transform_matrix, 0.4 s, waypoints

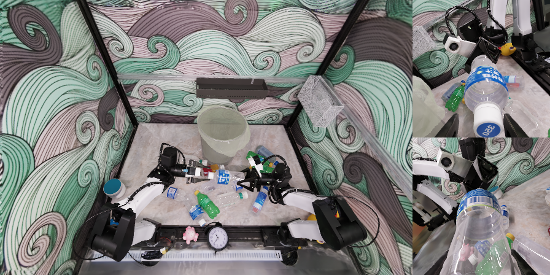R 201 -79 213, -1 100 0, 86 1 -50, 59. L 211 60 243, -6 -99 -11, -88 11 -46, 49. Camera -142 84 913, 64 -2 -77, 0 -100 2
right matrix: 0.505 0.863 -0.006 0.201 0.001 0.007 1.000 -0.079 0.863 -0.505 0.003 0.213; gripper: 0.059
left matrix: -0.465 -0.883 -0.062 0.211 -0.071 0.107 -0.992 0.060 0.883 -0.456 -0.112 0.243; gripper: 0.049

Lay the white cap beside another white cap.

right matrix: 0.505 0.863 -0.008 0.201 0.001 0.008 1.000 -0.079 0.863 -0.505 0.003 0.213; gripper: 0.018
left matrix: -0.460 -0.886 -0.056 0.210 -0.086 0.107 -0.991 0.058 0.884 -0.451 -0.125 0.231
